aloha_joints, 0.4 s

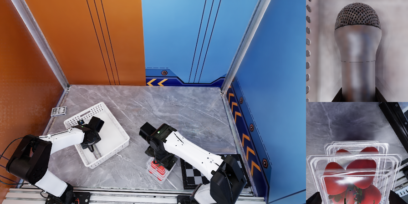R joints 49 82 68 -76 -1 85, 154 -127 134, 0 -1 -100, -58 -81 1, 88. L joints -19 92 45 -31 -27 -54, 299 279 27, 34 35 -87, 62 -78 -8, 36. Camera -141 -108 920, 64 3 -77, 3 -100 -1
[-0.334, 1.603, 0.793, -0.544, -0.468, -0.947, 0.38, 0.862, 1.436, 1.180, -1.328, -0.009, 1.486, 0.94]

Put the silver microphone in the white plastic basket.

[-0.334, 1.602, 0.797, -0.549, -0.483, -0.950, 0.23, 0.862, 1.435, 1.180, -1.328, -0.009, 1.486, 0.91]
